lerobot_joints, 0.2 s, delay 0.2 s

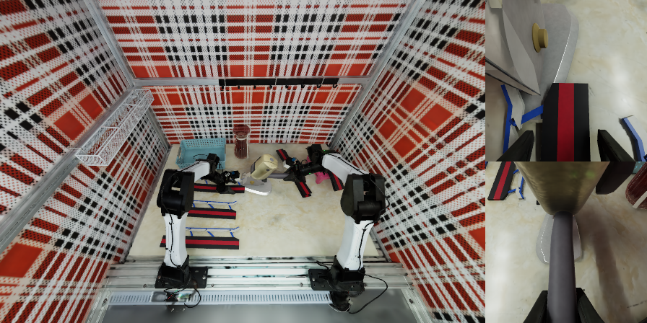R joints 3 122 96 -57 -50 -81, 426 -158 107, 5 77 -64, 100 -8 -1, 24. L joints -10 128 89 -45 44 81, 405 117 30, -5 -70 -71, -100 6 1, 61. Camera -43 58 798, 64 1 -77, 1 -100 0
{"right_j1.pos": 2.6, "right_j2.pos": 122.2, "right_j3.pos": 96.0, "right_j4.pos": -57.0, "right_j5.pos": -50.1, "right_j6.pos": -80.9, "right_grip.pos": 27, "left_j1.pos": -9.8, "left_j2.pos": 127.7, "left_j3.pos": 88.5, "left_j4.pos": -45.1, "left_j5.pos": 44.3, "left_j6.pos": 81.3, "left_grip.pos": 70}

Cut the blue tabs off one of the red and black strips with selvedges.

{"right_j1.pos": 2.5, "right_j2.pos": 121.9, "right_j3.pos": 96.1, "right_j4.pos": -57.3, "right_j5.pos": -51.0, "right_j6.pos": -80.9, "right_grip.pos": 0, "left_j1.pos": -7.6, "left_j2.pos": 126.2, "left_j3.pos": 90.0, "left_j4.pos": -49.9, "left_j5.pos": 44.2, "left_j6.pos": 83.7, "left_grip.pos": 71}
